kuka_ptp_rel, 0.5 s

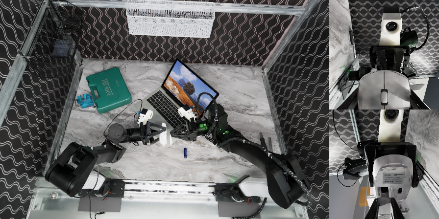R joints 33 78 39 23 -68 76, 192 0 227, -20 98 -10, -1 -11 -99, 17. L joints -28 81 16 76 56 -100, 202 42 211, 10 -99 10, 1 10 100, 57. Camera -110 44 989, 47 -1 -88, 3 -100 2

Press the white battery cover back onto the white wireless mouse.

R: PTP_REL {A1 0.34, A2 0.71, A3 0.13, A4 0.95, A5 0.24, A6 0.88}
R: GRIP(11.2)
L: PTP_REL {A1 0.00, A2 0.08, A3 0.00, A4 0.11, A5 0.00, A6 0.00}
L: GRIP(47.4)
